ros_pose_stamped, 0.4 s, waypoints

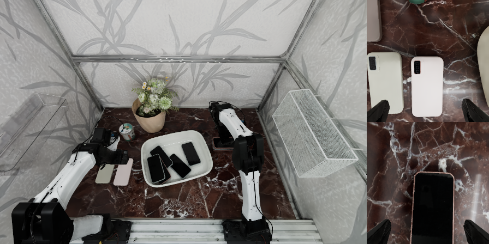R 442 -277 84, 4 -41 -91, -99 -11 1, 87. L 290 300 114, 32 -2 -95, 0 -100 2, 87. Camera -60 -28 847, 62 0 -78, 0 -100 0
right_pose: {position: {x: 0.4424, y: -0.2767, z: 0.0841}, orientation: {x: 0.728, y: -0.652, z: 0.155, w: 0.144}}
right_gripper: {position: 0.0872}
left_pose: {position: {x: 0.2896, y: 0.2998, z: 0.1142}, orientation: {x: 0.986, y: 0.001, z: 0.165, w: 0.012}}
left_gripper: {position: 0.0874}

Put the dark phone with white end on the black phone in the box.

right_pose: {position: {x: 0.3947, y: -0.2058, z: 0.1462}, orientation: {x: 0.898, y: -0.413, z: 0.104, w: 0.111}}
right_gripper: {position: 0.0882}
left_gripper: {position: 0.0882}
